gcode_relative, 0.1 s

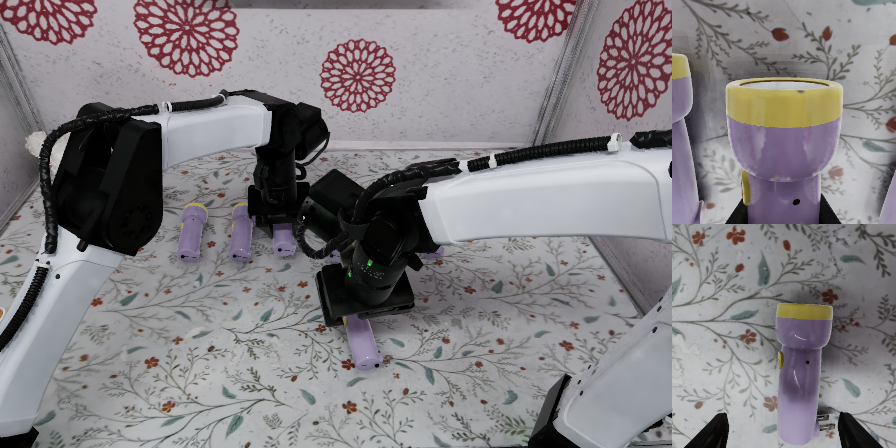R 204 -91 85, 31 10 -94, 21 -98 -4, 64. L 421 19 40, 15 0 -99, 6 -100 1, 36. Camera -190 -38 574, 76 -5 -65, -5 -100 1

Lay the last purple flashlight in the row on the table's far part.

T1 G91 G1 X0.0 Y-0.1 Z-2.0 A-0.1 B0.3 C-0.3 S64.4
T2 G91 G1 X-0.2 Y0.1 Z-4.5 A-0.2 B-0.1 C0.1 S0.0
